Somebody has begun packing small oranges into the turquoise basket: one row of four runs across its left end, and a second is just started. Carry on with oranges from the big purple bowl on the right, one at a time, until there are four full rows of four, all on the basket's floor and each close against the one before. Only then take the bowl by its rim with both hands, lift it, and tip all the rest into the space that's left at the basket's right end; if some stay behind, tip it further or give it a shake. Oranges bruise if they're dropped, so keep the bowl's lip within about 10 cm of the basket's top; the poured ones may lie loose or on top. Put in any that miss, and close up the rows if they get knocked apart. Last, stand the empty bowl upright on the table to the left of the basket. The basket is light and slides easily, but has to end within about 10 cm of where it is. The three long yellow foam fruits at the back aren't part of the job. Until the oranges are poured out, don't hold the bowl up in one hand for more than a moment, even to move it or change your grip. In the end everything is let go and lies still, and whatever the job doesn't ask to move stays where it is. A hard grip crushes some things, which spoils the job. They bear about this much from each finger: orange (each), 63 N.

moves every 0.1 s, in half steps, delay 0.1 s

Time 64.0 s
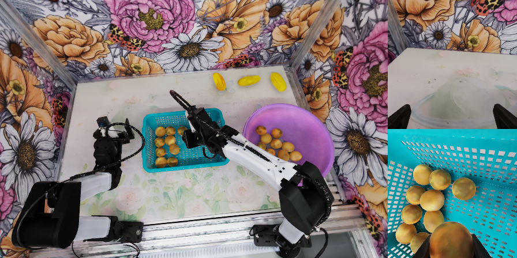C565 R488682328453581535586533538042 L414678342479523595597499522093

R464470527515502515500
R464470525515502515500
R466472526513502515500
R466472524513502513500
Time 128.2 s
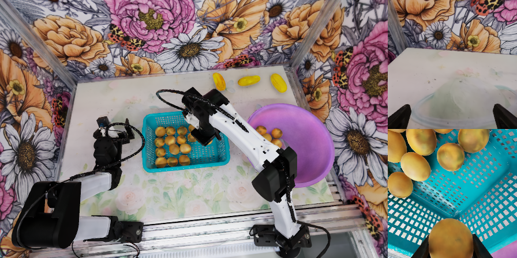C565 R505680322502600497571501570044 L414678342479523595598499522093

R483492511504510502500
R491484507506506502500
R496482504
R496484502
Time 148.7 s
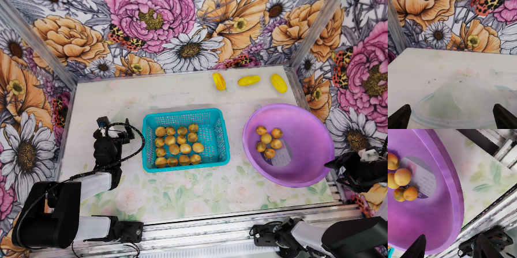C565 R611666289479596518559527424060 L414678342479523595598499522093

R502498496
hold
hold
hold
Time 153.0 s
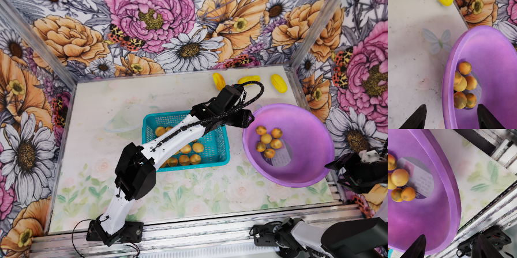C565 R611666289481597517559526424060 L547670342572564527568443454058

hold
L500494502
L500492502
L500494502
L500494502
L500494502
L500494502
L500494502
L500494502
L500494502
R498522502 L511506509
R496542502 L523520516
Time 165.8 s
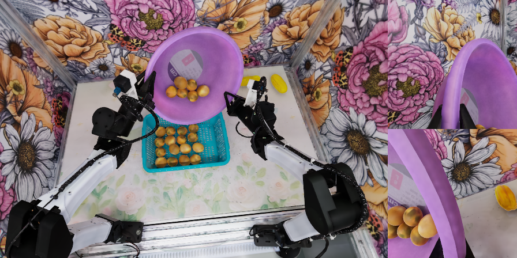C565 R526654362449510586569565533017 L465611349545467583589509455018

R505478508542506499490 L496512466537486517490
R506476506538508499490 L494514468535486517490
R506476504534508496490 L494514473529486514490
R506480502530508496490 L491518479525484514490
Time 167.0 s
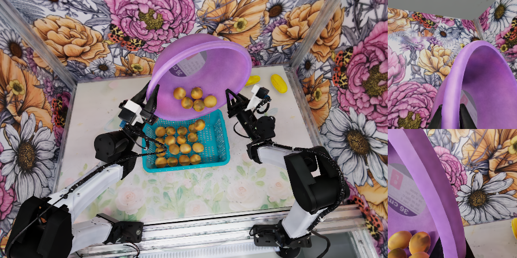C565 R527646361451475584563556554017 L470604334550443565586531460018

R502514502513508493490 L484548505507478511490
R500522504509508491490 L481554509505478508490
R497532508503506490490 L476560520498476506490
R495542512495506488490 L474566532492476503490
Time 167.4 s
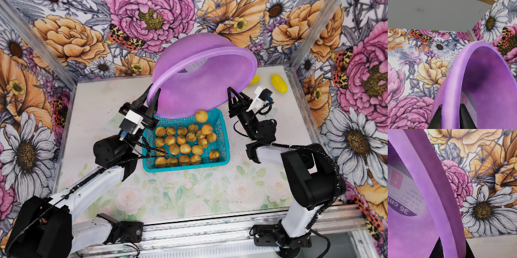C565 R528641359453464581563551559017 L472601328553437557585538462018

R493552514491506487490 L471572542486474503490
R493554516487504485490 L469574546484474503490
R493556518487504485490 L468574548482474501490
R493556518485504485490 L466576550482474501490
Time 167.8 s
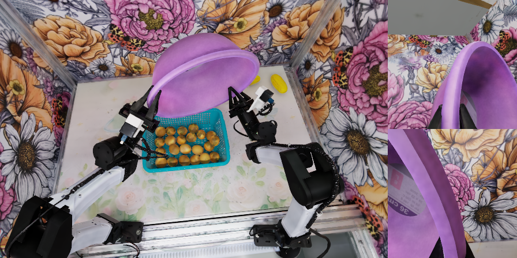C565 R528641359453463580562551560017 L472601327553437556585539463018

R495550516487506485490 L470568548482474501490
R499536514489506487490 L475556544486478503490
R503522510495508490490 L481542537490480505490
R505510508499508492490 L486530529493482508490
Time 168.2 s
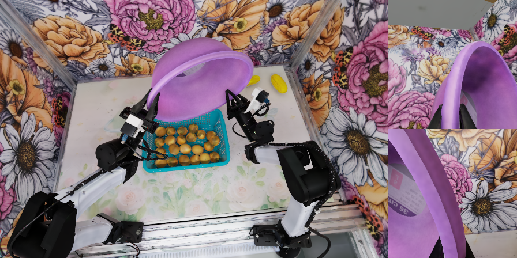C565 R527647361451469582563552557018 L470607330550439561587534463018

R508504505500508494490 L492522522497484508490
R508498505502508494490 L495518518497486510490
R508496503504508496490 L497514516499488510490
R506492500504506496490 L499512510499490510490
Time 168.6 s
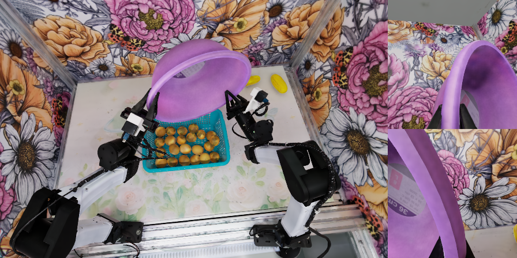C565 R527649361451472583564553556018 L469608331548439564588533466018

R508492501506506496490 L501510508499492510490
R508492501504504496490 L504510506497496508490
R506494500504502496490 L506510506497500508490
R506494500 L508510505496502506490
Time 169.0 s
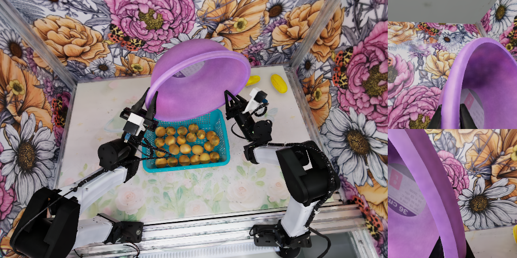C565 R526648361452471583565552555018 L468608332545439565589535470018

R506496500 L508510507496502506490
R504496500 L508512507494502506490
R504496500 L508512507494502506490
R504498500 L508512507494502506490
R504498500 L508512507494502506490
R504498500 L508510507494502504490
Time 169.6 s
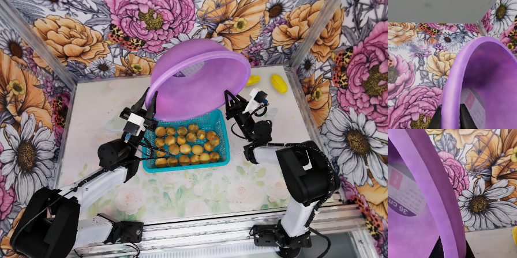C565 R526648361453471583565551555018 L468608332545439565589535471018

L508510505496504504490
L506508502496504504490
L506504500
R496498498 L506502496
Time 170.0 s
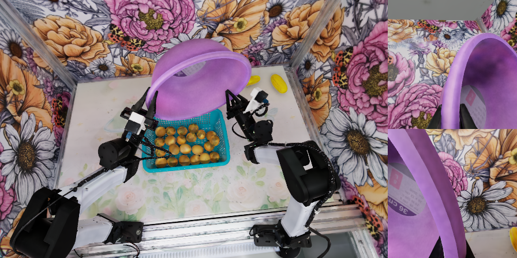C565 R527648361453471583567550555018 L468609333545441567589536471018

R496498498 L506502496
R496496498 L506502496
R496496498 L506500496
R496496498 L506500496
R498496498 L506500496
R498496498 L506500496
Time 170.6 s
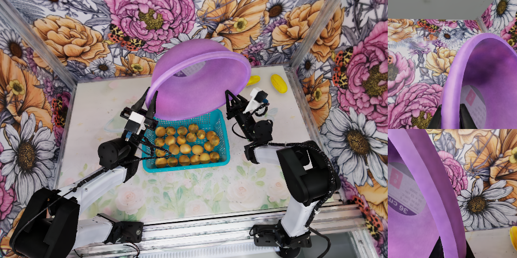C565 R527649361453471583567550555018 L468609333546441567589536471018

R498494498 L506500496
R498496498 L506502496
R498492500492500499490 L503494510490504497490
R498488500482500497490 L500486524480504495490
R496478504468500494490 L495474546469504492490
R495478508459500491490 L489472563457504489490
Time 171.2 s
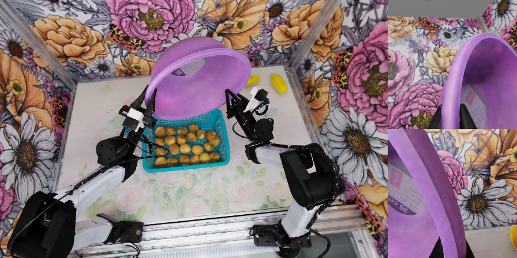C565 R527645361452476584567552553018 L467606335546444569589533468018

R489490509449500488490 L482482577447502486490
R481500511443500488490 L474496584439500486490
R480516499435500487490 L472518580431498483490
R479528484431500485490 L471534574427498483490
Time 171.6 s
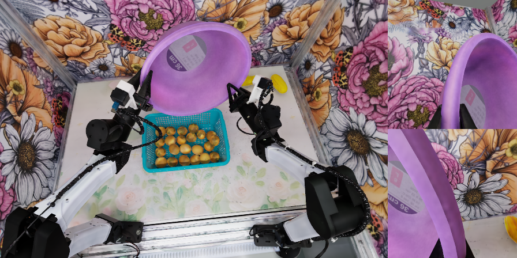C565 R527639362451498587571557541017 L464599345544457579590520461018

R480532468423500484490 L469548564421498482490
R481530459421500482490 L468556558417498480490
R480522448417502482490 L466562548413498480490
R480518438417502480490 L467566538413498480490
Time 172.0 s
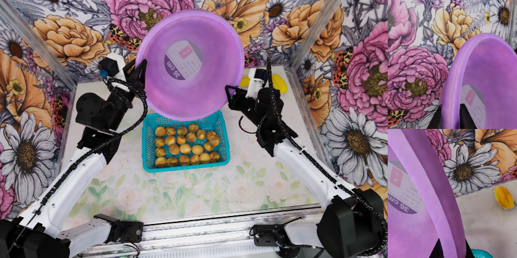C565 R525640357452534581577561520017 L458603354540484590591496459018

R464520421417504482490 L455574517413500482490
R447530408415504484490 L442586502411500485490
R424550390419504488490 L424604472415500490490
R409564375424504490490 L414612448420498494490
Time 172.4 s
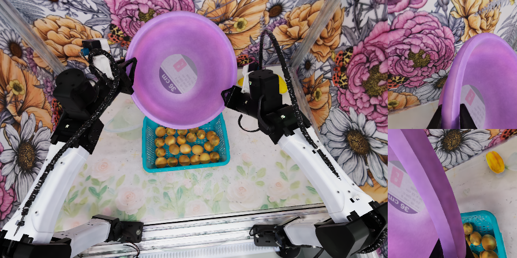C565 R518637345456564563582557498017 L448607355540514591590474464018

R414562363430504491490 L417610426424500494490
R415544368436504491490 L420586412434498497490
R424526384446504494490 L430556415446496500490
R429524397450504494490 L437542423456496503490
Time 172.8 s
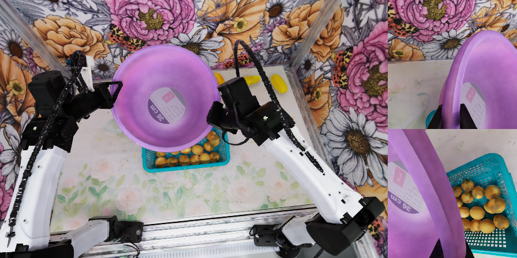C565 R506642324460583539585550481017 L435622343543543579587457476018

R442526414456506495490 L450536438464496503490
R447528426460504495490 L456534449468496506490
R456528445466506498490 L467526463475496506490
R461526457472506498490 L474516476483496509490
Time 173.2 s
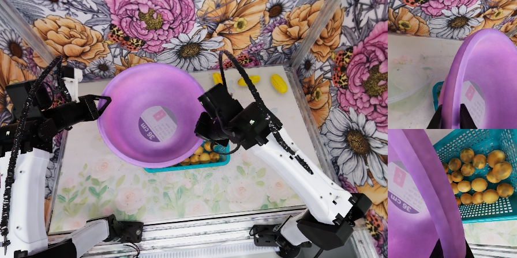C565 R500642313462589525586544475017 L429627333545555570586452483018

R468528474480506499490 L482510493491496509490
R473528484484508499490 L486506501495496510490
R475528492486508499490 L485502509499496510490
R476526494488508499490 L485500511501496510490
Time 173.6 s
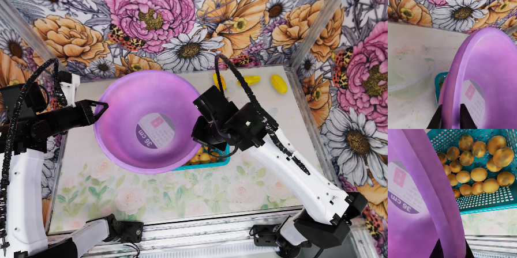C565 R500642310462590521586543473017 L428629331545559568586451486018

R476526496488508499490 L487498513501496510490
R476526498490508501490 L487496513503496510490
R478524498490508499490 L487496515503496510490
R482522499490508499490 L491496511503496508490
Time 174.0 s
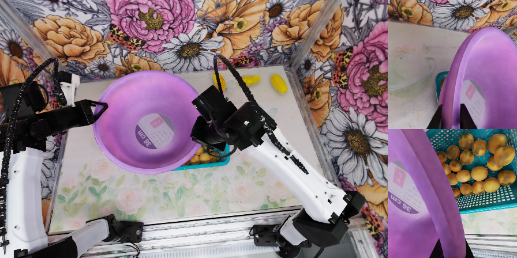C565 R499643310462590520586542472017 L427629331545559567586451486018

R486518499492508499490 L491494509503494508490
R488512495494506502490 L493492508506496506490
R492504493496506502490 L498488506506496502490
R494504496496506502490 L498488506506496502490
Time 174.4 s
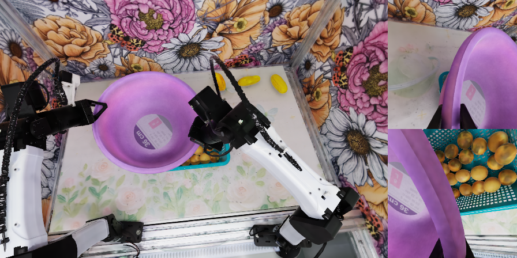C565 R498645310463591519587541471017 L426630331543561567587453487018

R494504496496506502490 L500488506504496502490
R494504498496506502490 L500488506504496502490
R494504498496506502490 L500488506504496502490
R496504498496506502490 L500490506
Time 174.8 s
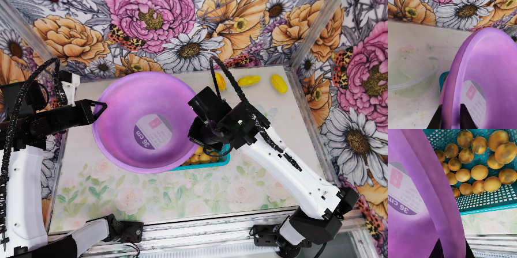C565 R498645310463591519586541471017 L426630331542561567588454487018

R496504498496506502490 L500490506
R496504498496506502490 L500490506
R496504498496506502490 L500490506
R498504500 L502490504
R500504500 L502492504
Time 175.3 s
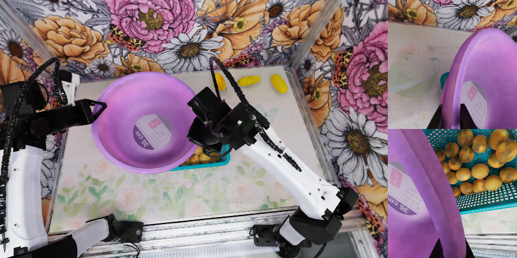C565 R497645310463591519586541470018 L426629332541561567588455487018

R500504502 L502492504
R500504502 L502492502
R500504502 L502492502
R500504502 L502492502
R500504502 L502492502
R500504502 L502492502
R500504502 L502494502
R500504502 L502494502
R500504502 L502494502
R500504502 L502494502
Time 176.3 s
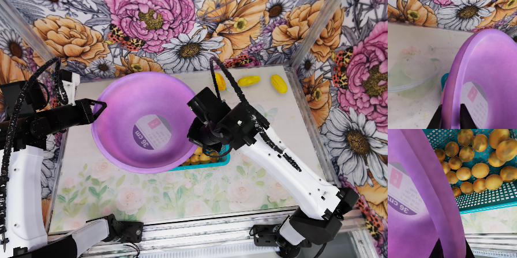C565 R497645310463591519586541469018 L426629332541561568589456486018

R500504502498502500540 L502494502
R500504502498502500540 L502494500
R500500500500498500530 L500494500500496494490
R502484494506490504500 L488498499499492492490
R503478492508488505500 L488500499497492492485
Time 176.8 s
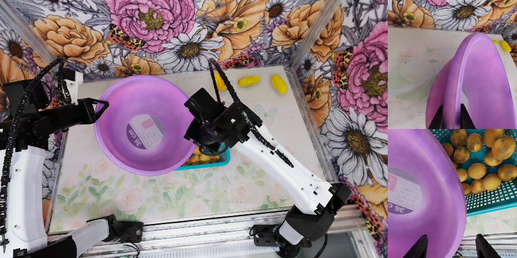C565 R497649311466592518585538463056 L427628333540561568590459484016

R503478492506488504500 L496500498497496490485
R503478492506490504500 L498500498499498492485
R511460489504492504500 L502502496498500494490
R519446485502496504500 L504502496
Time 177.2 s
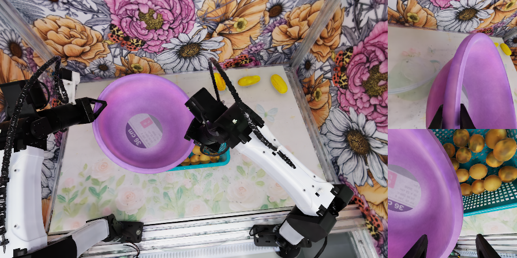C565 R497646310465592519586540467056 L426628332541560569589456486016

R530424480 L502504498
R538412475 L500506500
R540426477 L500508500
R538456481492500493500 L500508500
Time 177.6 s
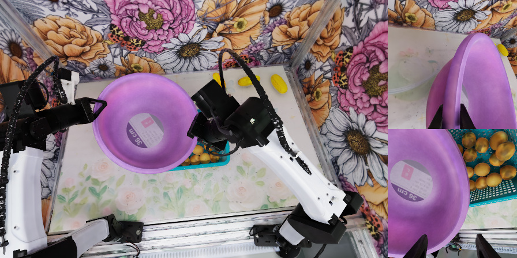C565 R500630308459588523584546471056 L427627332542559569588455486016

R525500486489500489500 L500508500
R513524493487500489500 L500506500
R504534500487500489500
R500532506489502491500
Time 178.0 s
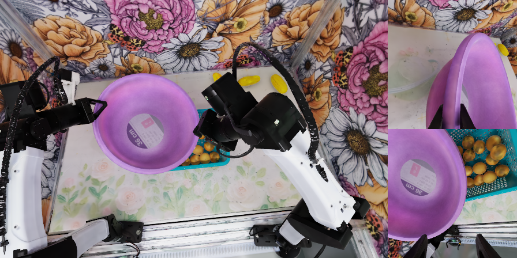C565 R503626305460589522584545471056 L427628332542560569588454486016

R499530508491502491500
R497528508490502493500
R497522508492502495500
R500512504
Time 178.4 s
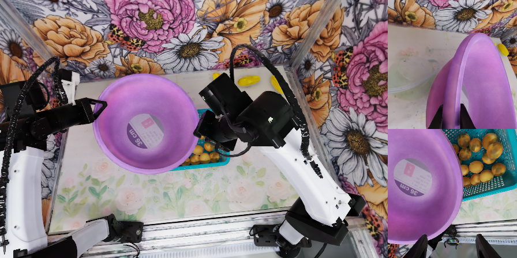C565 R503630306463591519586541469056 L427628332542560568588454486016

hold
hold
hold
R520498505 L481504489500490498490
R539500513 L462506477502482494490
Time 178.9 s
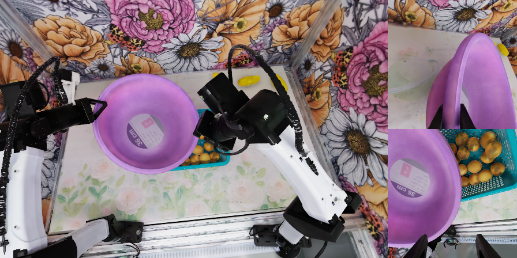C565 R503630307463591518585541468056 L426629332542560568588454486016

R569500523 L435506457503468490490
R588494524 L422496444507460486490
R599482523510494505500 L413492431509452481490
R599480519512492507500 L409496423512446477490
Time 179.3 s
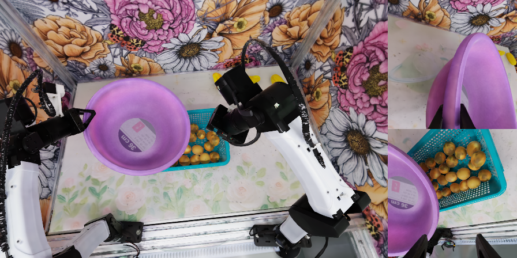C565 R517633313466592517585538463056 L413631323529558576587451505016

R593482519514488507500 L408502417512440471490
R589488522514488507500 L410506415512438469490
R586490526514486507500 L418506418512438469490
R586490526514486505500 L424506420512438469490
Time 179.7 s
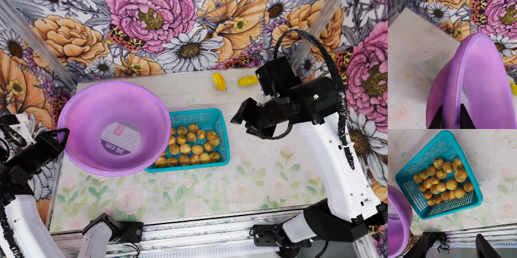C565 R534633318464591520583541462056 L396634307504552585573441533016

R579490522516486505500 L435510425512440467490
R569490515516486505500 L441512428512438467490
R544492503512486503500 L456524437512438467490
R522486500512486503500 L468534442512436467490
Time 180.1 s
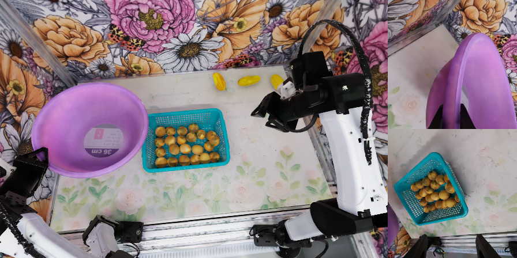C565 R549633323463590523583543464056 L385637294479549585550430552016

R504486494508488503500 L467554457510446473490
R495486492506490502500 L452568468507454480490
R493488489506492502500 L445584482505464488490
R495488492506494502500 L447590488502470496490
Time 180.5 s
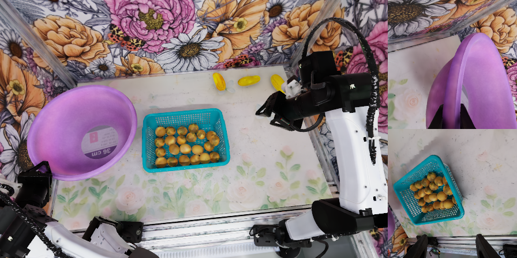C565 R550633324462590523584544468056 L383648288467549581529424558016

R495488492506494504500 L456582493502476502490
R495488492504496504500 L464566495504480506490
R497488492 L470546500505486510490
R498490494 L472542502505490510490
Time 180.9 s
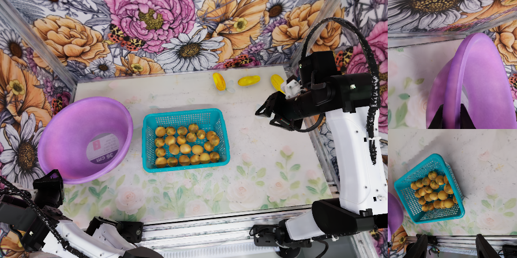C565 R549633323461589523584545470056 L380666286462552577520423561016

R500494496 L476532502505492510490
L480526503503494510490
L480514503503494510490
L482510505503494510490
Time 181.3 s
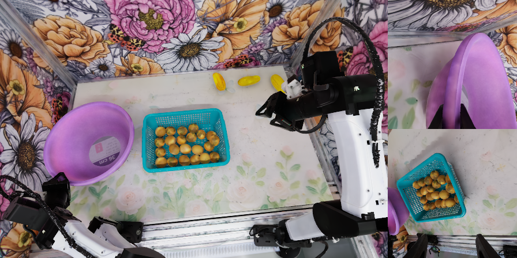C565 R549632323460588524584546471056 L379674286461551577520423561016

L484514503503494508490
L486518503504496506490
L484516501504496506490
L484512503504496506490
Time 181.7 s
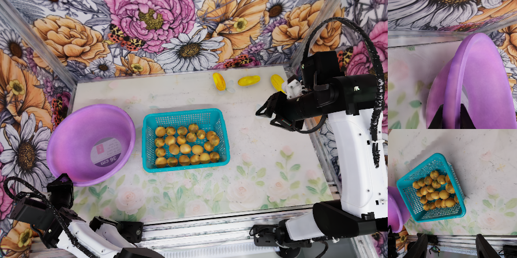C565 R549632323460588524584546471056 L379678286460550577522423560016

L486508503502496504490
L490504501
L490500499
L490500497
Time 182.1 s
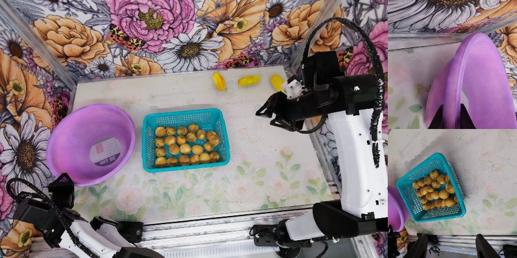C565 R549632322460588524584546471056 L378678287459548578523423559016

L488502497
L490502497
L490500499
L492498499
L494498500
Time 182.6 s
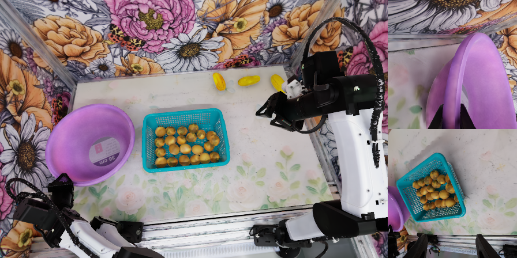C565 R549632322460588524584546471056 L377678287458548577522423560016

hold
hold
L500500500500500500540
L500500500500500500540
